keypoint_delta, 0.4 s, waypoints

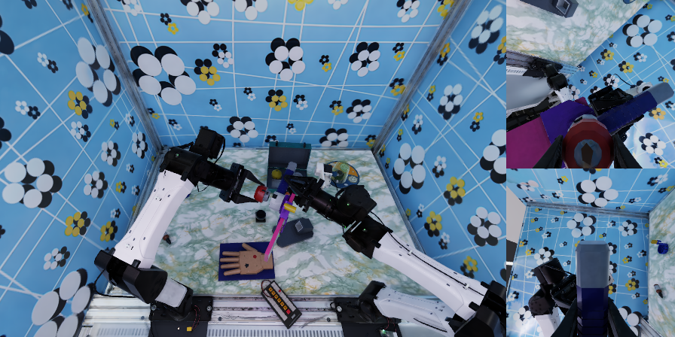R 99 525 387, -80 -6 59, 0 99 11, 25. L 10 528 353, 85 53 -4, 37 -55 75, 46. Camera 883, 0 77 64, 100 0 0

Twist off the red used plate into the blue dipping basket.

R500499500502524505502475499 L436531520466543506495501586
